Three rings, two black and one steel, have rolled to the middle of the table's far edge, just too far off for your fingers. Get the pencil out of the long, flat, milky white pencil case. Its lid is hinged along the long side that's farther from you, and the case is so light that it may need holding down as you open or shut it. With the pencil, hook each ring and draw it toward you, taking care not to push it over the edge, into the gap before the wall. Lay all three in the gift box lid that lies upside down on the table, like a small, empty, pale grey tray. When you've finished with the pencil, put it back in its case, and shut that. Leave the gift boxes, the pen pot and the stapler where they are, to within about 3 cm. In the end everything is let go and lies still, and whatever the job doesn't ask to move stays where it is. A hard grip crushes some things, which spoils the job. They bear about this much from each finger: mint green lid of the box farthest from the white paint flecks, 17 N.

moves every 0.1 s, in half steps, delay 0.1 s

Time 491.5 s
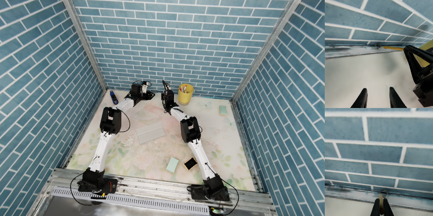C551 R511695457494514599600496507006 L483700442563546562576450460030

R500508502496500502496
R502516502
R504520504496502502496
R504524504
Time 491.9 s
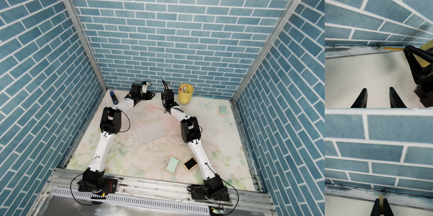C551 R511695457494516599600496507006 L483700442563546562576450460030

R504526504
R504530504
R504536504496502500496
R504540504
R504544502
R504548502
R504548502
R502548502
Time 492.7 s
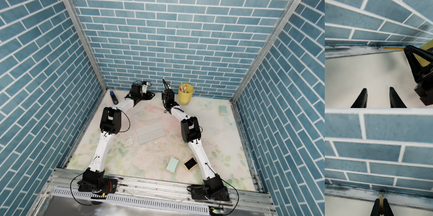C551 R512695457494517598600496507006 L483700442563546562576450460030

R502548502
R502548502
R502548502
R502548502
R502544502
R500532502
R500510502
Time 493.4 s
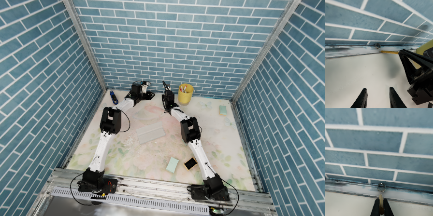C551 R512700457495518598600496506006 L483700442563546562576450460030

R500508500
R500506498
R500506498
R500506498
R500506498
R500506498
R500506498
R500506498
R500506498
R500506498
R500510498496500498509
R500514496
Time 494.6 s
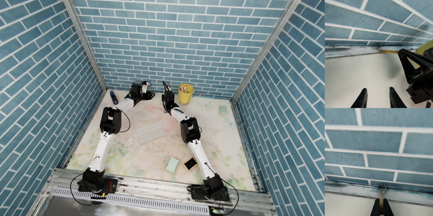C551 R512700458495517598600497506006 L483700442563546562576450460030

R502516494
R501518492494500498500
R501520490492500499500
R501522488488500497500
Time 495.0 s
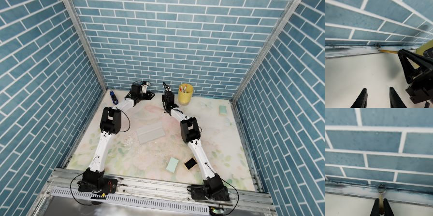C551 R512701458495516599600497506006 L483700442563546562576450460030

R501522486486500497500
R501524486486498495500
R501526484484498495500
R501526484484498495500
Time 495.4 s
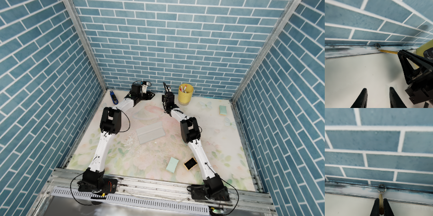C551 R512701457495515599600498506006 L483700442563546562576450460030

R501526484482498495500
R501526484482498495500
R501526484481498493500
R501526482481498493500
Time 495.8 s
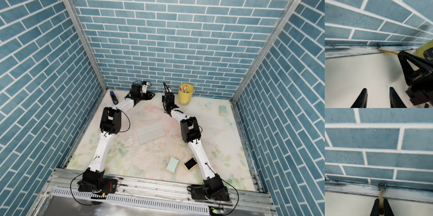C551 R513701457495516599600499506006 L483700442563546562576450460030

R501526482481498493500
R501524482481500493500
R501522482481500493500
R501522482481500493500
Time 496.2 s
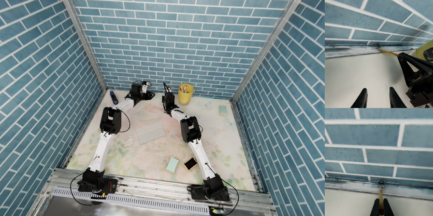C551 R513702456494517598600499506006 L483700442563546562576450460030

R503520482481500493500
R503520482481500493500
R503518484483500493500
R501516484483500493500
